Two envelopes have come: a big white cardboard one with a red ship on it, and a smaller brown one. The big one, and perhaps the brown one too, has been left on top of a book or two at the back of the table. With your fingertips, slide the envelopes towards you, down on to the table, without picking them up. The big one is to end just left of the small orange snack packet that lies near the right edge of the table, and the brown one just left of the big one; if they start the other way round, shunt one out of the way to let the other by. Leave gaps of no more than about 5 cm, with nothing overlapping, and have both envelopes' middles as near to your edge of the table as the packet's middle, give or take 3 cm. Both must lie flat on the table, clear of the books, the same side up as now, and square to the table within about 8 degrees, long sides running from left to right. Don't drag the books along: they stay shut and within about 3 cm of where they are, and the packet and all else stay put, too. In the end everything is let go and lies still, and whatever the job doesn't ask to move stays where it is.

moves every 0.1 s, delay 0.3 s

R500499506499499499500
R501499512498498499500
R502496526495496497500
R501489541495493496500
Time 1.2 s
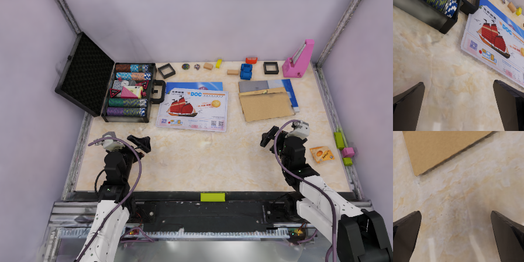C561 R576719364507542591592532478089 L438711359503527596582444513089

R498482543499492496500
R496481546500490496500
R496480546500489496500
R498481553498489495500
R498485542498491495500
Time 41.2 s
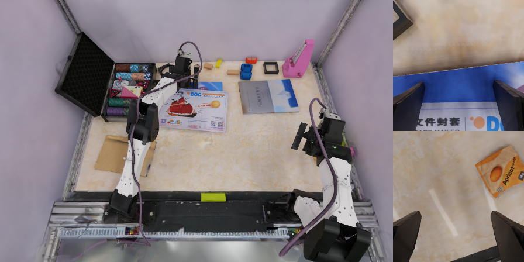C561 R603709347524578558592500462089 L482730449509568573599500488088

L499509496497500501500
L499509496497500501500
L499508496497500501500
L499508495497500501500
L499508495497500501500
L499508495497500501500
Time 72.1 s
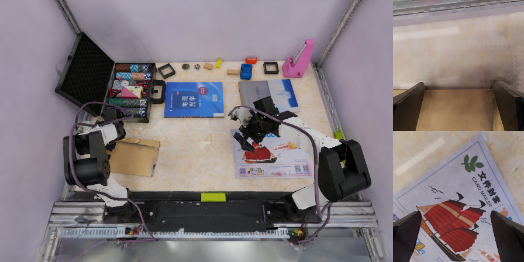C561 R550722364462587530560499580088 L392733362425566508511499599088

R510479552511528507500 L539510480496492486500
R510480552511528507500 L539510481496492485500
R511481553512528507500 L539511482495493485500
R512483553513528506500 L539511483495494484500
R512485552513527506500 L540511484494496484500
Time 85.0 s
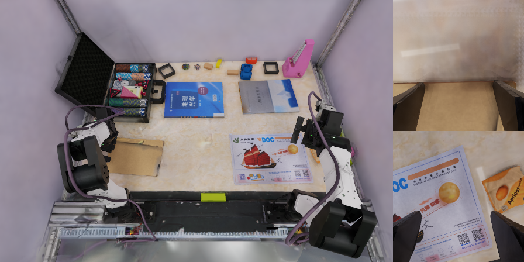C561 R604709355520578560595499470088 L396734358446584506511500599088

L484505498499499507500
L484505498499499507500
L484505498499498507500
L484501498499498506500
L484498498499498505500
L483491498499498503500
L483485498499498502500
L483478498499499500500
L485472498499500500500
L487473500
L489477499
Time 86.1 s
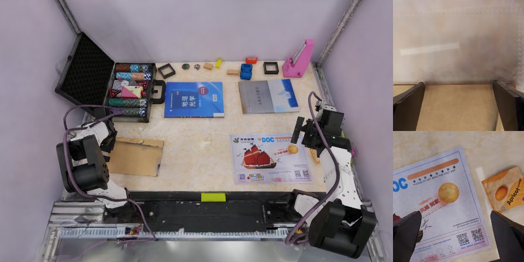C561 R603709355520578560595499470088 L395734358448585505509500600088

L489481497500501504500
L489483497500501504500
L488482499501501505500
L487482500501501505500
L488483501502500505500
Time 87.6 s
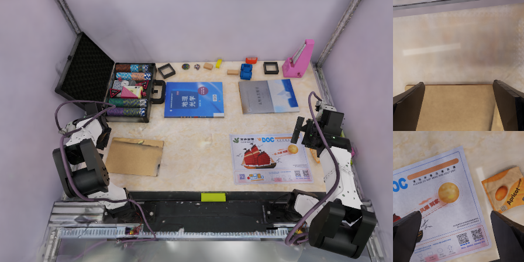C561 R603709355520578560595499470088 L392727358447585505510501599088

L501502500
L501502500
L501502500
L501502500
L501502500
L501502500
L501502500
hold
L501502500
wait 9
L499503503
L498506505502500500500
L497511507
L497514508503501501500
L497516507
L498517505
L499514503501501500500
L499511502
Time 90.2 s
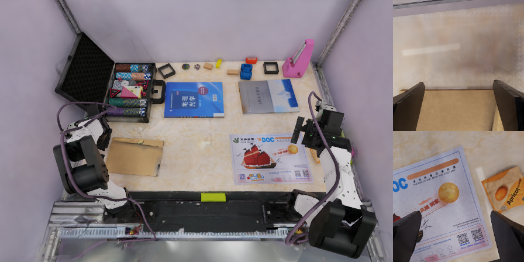C561 R603709355520578560595499470088 L391732359447585505510500599088

L501508501500500499500
L504507499
L508507497498500498500
L511507496498500498500
L514507494498499497500
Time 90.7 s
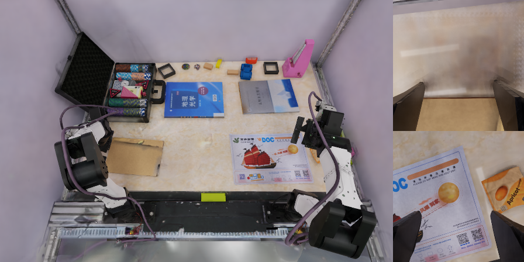C561 R603709355520578560595499470088 L391735359447584506510500600088

L518507493498499496500
L522507492498498495500
L525507491498497493500
L527507489498497492500
L529507488498496491500
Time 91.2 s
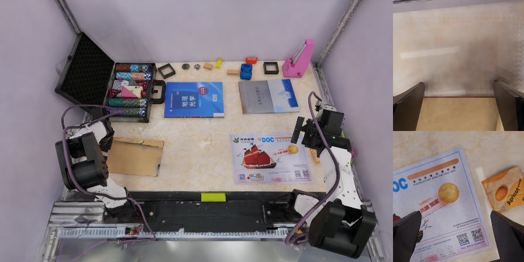C561 R603709355520578560595499470088 L392735359444583505509500600088

L531507488498497490500
L534508487498497489500
L535508486497497489500
L536508485497496488500
L536508485497496488500
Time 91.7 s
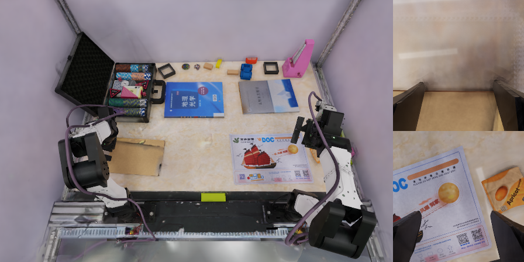C561 R603709355520578560595499470088 L397735359443582505506499600088

L537508485497496487500
L538508484497496487500
L538508484496496487500
L539508485496496486500
L539508485496496486500
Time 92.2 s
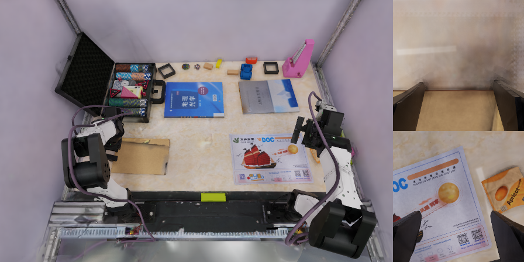C561 R603709355520578560595499470088 L403735359444583504504498600088

L540508486496497486500
L542508487496497486500
L541508488496497486500
L539508489496497486500
L536508490496498486500
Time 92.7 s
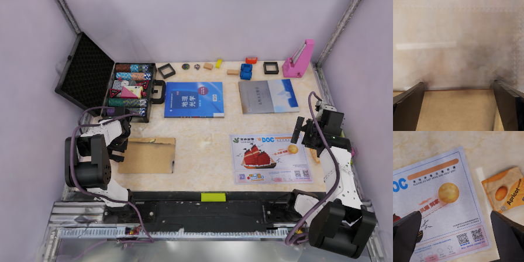C561 R603709355520578560595499470088 L411735358446584503503498600088

L530508491496498487500
L528508492496498487500
L527508493496498488500
L528507494496499488500
L529507494497500488500
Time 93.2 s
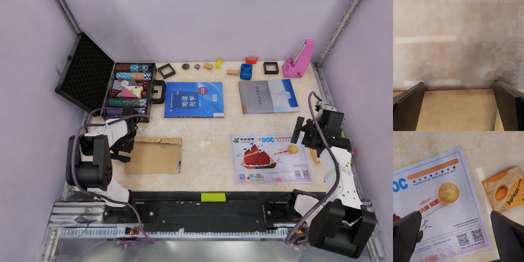C561 R603709355520578560595499470088 L416735357448585503503498600088

L528507495497500489500
L525507495497499489500
L522507495497499489500
L519507495497499490500
L519507495497499490500
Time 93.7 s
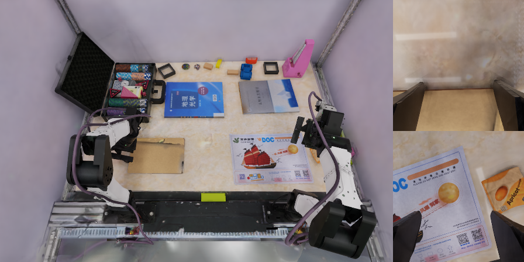C561 R603709355520578560595499470088 L419735357450586504504498600088

L519507494497499490500
L519507494497499490500
L519507494497499490500
L519507494497499490500
L519507494497498490500
L519507494497498490500
L519507495497499490500
L518507495497499490500
L518507495497499490500
L520507494496499490500
L522507493496498489500
L524506493496498489500
L525505493497498489500
L527505494497499489500
L527504494497499490500
L528504495497498490500
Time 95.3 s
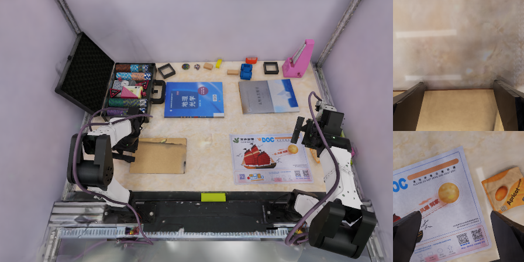C561 R603709355520578560595499470088 L422735357451587503503498600088

L528504495497498490500
L530504495497498490500
L532504495497498490500
L535504496497498490500
L535504496497498490500
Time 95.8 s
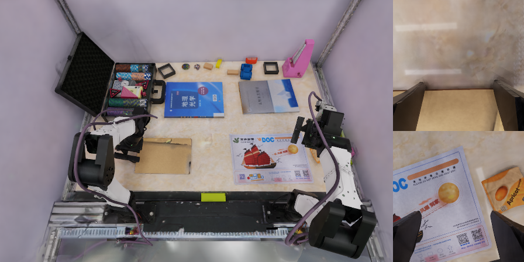C561 R603709355520578560595499470088 L427735357455589503504499600088

L535504497498498490500
L535504497498498490500
L536504497498498490500
L536504498498498490500
L536503498498498490500
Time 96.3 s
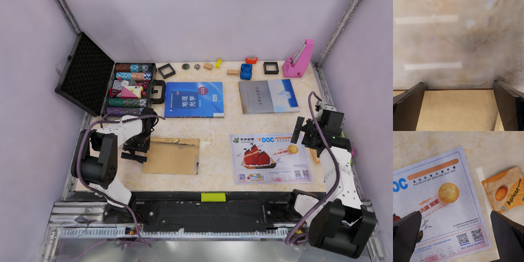C561 R603709355520578560595499470088 L437735356459591503505499600088

L536503498498498490500
L536503498498498491500
L535503499498498491500
L535503499498498491500
L535503499498499491500
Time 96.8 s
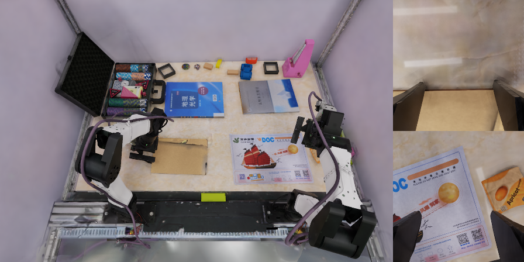C561 R603709355520578560595499470088 L445736356462593503506500600088

L535503499498499491500
L534503499498499491500
L528503500498499492500
L525503500498499493500
L523503500498500493500
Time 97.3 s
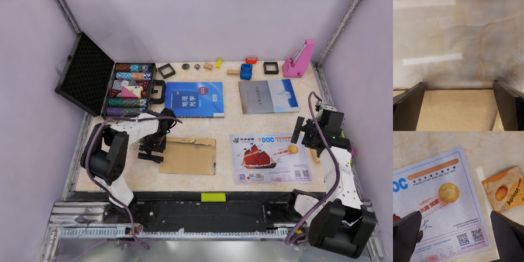C561 R603709355520578560595499470088 L455736356466594502506500600088

L523502500498500493500
L521502500498501493500
L521502500498501494500
L521502500499502494500
L520502500499502495500
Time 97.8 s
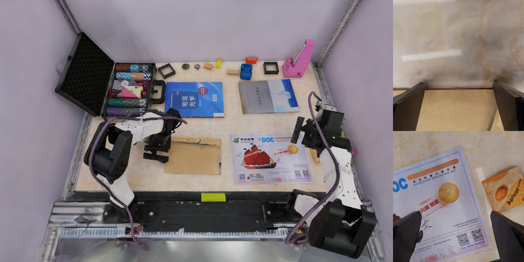C561 R603709355520578560595499470088 L459736356469595502505500600088

L516502500499502495500
L513502501499501496500
L511502501499501496500
L510502501499501496500
L510502501499501496500
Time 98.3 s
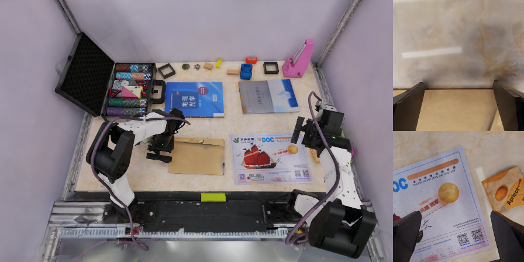C561 R603709355520578560595499470088 L462736356470595502506500600088

L510502501499501496500
L510502501499501496500
L510502501499501496500
L509502501499501496500
L508502501499501497500
L505502500
L503502500
L501502499
L500502499
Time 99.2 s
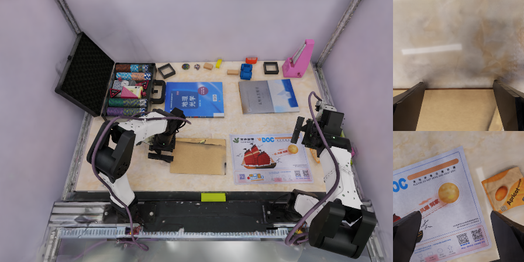C561 R603709355520578560595499470088 L465736356473596502505500600088

L500502499
L501502499
L501502499
L501502499
L500502499
L500502499
L500502499
L501502499
L500498499500501499500
L499494499501501498500
L497487499504501497500
L495480498506501496500
L485465498511503496500
L474450498516505497500
L460441498520508500500
L450440497522509504500
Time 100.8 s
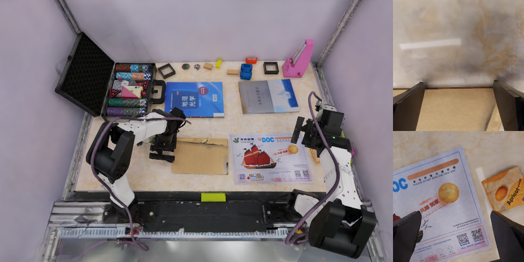C561 R603709355520578560595499470088 L467735356479598504506497600088

L444451496519509509500
L444461494516508514500
L455477494510506514500
L465489492504504514500
L473496492501502512500
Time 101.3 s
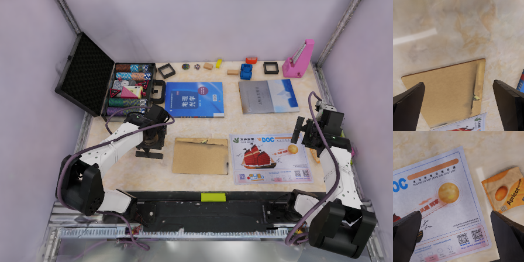C561 R603709355520578560595499470088 L457714357488594531512471595088

L475498492500500511500
L476498492500499510500
L476498492500499510500
L479497494501498509500
L485496496501499506500
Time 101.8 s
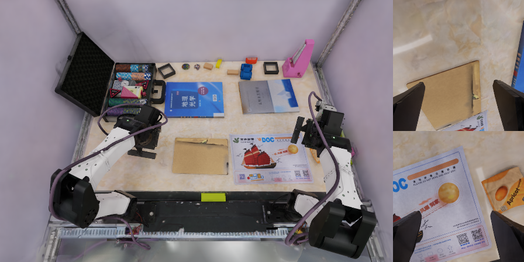C561 R603709355520578560595499470088 L453712356485593534518469593088

L491497499501499504500
L495499500
hold
hold
L502500501
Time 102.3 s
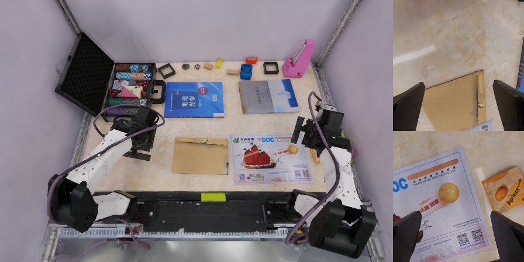C561 R603709355520578560595499470088 L448711355479591534519469593088

L502500501
L502500501
L502500501
L502500501
L502500501
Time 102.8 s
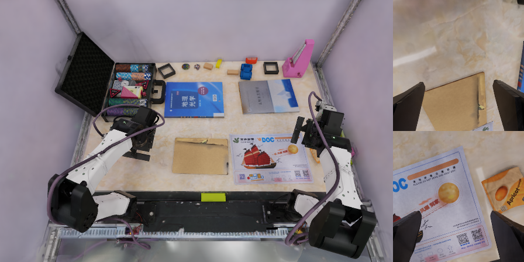C561 R603709355520578560595499470088 L448711355478591534519470593088

L502500501
L502500501
L502500501
L502500501
L502500501
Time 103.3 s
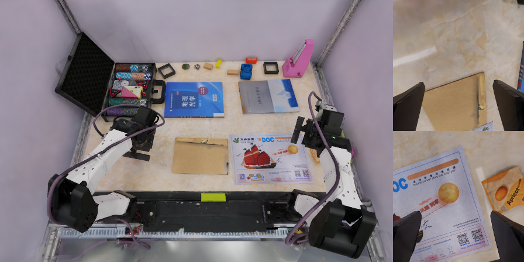C561 R603709355520578560595499470088 L448711355478591534519470593088

hold
hold
hold
hold
hold
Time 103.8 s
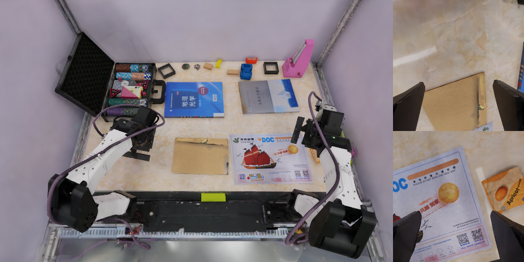C561 R603709355520578560595499470088 L448711355478591534519470593088

done
